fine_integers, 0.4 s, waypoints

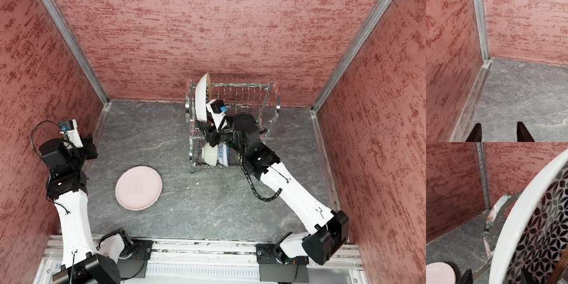R 365 16 378, 65 73 -19, 74 -67 -5, 41. L 328 435 295, 90 19 -39, 21 -98 0, 30. Camera -81 -11 991, 51 -1 -86, 3 -100 3
36547,1610,37830,-19096,-7962,-15457,4065,32845,43492,29500,-25122,-2707,-16675,3015

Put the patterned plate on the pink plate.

36513,1702,37853,-19073,-7947,-15489,0,32900,43489,29579,-25076,-2691,-16736,2995
